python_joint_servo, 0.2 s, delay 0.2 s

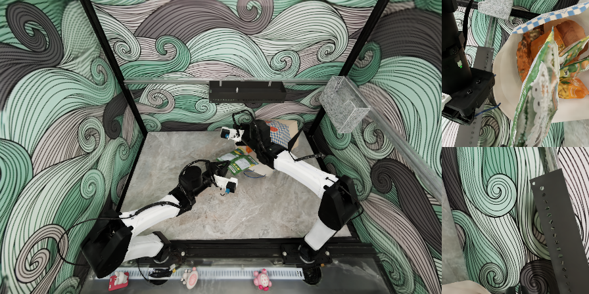R joints 35 98 81 3 7 -65, 449 -10 333, 87 45 -22, 36 -25 90, 4. L joints -40 69 33 34 7 80, 286 29 272, 67 -74 -4, -15 -9 -98, 11. Camera -153 60 887, 65 0 -76, 0 -100 0
right.servo_j([0.603, 1.702, 1.420, 0.058, 0.128, -1.140])
right.gripper.move(0.004)
left.servo_j([-0.697, 1.199, 0.568, 0.592, 0.123, 1.398])
left.gripper.move(0.011)

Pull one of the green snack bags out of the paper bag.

right.servo_j([0.605, 1.703, 1.421, 0.061, 0.124, -1.137])
right.gripper.move(0.000)
left.servo_j([-0.601, 1.015, 0.522, 0.431, 0.112, 1.439])
left.gripper.move(0.008)
